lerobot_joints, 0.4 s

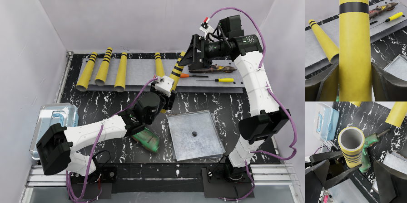R joints 12 102 119 -67 -45 18, 353 -98 347, 32 78 -54, 35 -63 -69, 72. L joints -59 81 55 16 -29 -2, 288 -27 252, 86 -50 -14, -50 -86 -3, 48. Camera -174 33 940, 51 1 -86, 0 -100 -1
{"right_j1.pos": 11.8, "right_j2.pos": 101.9, "right_j3.pos": 119.4, "right_j4.pos": -66.7, "right_j5.pos": -44.9, "right_j6.pos": 18.2, "right_grip.pos": 80, "left_j1.pos": -59.5, "left_j2.pos": 80.9, "left_j3.pos": 54.7, "left_j4.pos": 15.9, "left_j5.pos": -28.5, "left_j6.pos": -1.8, "left_grip.pos": 53}

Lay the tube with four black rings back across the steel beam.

{"right_j1.pos": 4.9, "right_j2.pos": 94.0, "right_j3.pos": 116.1, "right_j4.pos": -78.0, "right_j5.pos": -49.5, "right_j6.pos": 9.4, "right_grip.pos": 81, "left_j1.pos": -56.2, "left_j2.pos": 82.3, "left_j3.pos": 58.8, "left_j4.pos": 9.0, "left_j5.pos": -27.7, "left_j6.pos": -4.3, "left_grip.pos": 3}
